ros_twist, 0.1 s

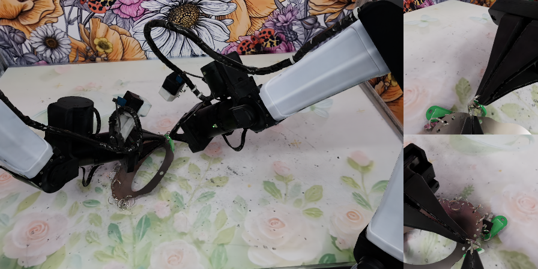R 309 -1 71, 32 72 -61, 85 -50 -15, 1. L 307 38 58, 44 -83 -34, -87 -48 7, 2. Camera -137 -39 512, 71 -3 -71, -6 -100 -2

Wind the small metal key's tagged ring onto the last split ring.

right_twist: {linear: {x: -0.007, y: 0.004, z: 0.001}, angular: {x: -0.05, y: 0.01, z: -0.31}}
right_gripper: {position: 0.000}
left_twist: {linear: {x: 0.000, y: 0.000, z: 0.000}, angular: {x: 0.00, y: 0.00, z: 0.00}}
left_gripper: {position: 0.000}
